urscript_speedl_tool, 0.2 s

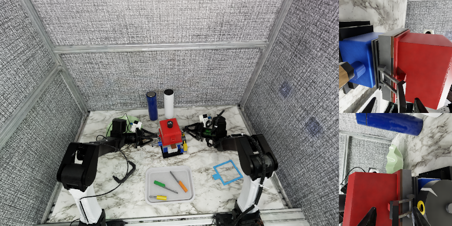R 101 744 564, -88 23 41, 28 96 8, 41. L -103 748 515, 92 30 25, 28 -95 9, 42. Camera 885, 0 73 68, 100 1 0

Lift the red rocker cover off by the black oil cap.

speedl(in_tool([-0.013, 0.002, -0.089, -0.05, -0.03, -0.04]), a=5) # right
rq_move(139) # right
speedl(in_tool([-0.012, -0.008, -0.099, 0.08, -0.02, 0.05]), a=5) # left
rq_move(142) # left
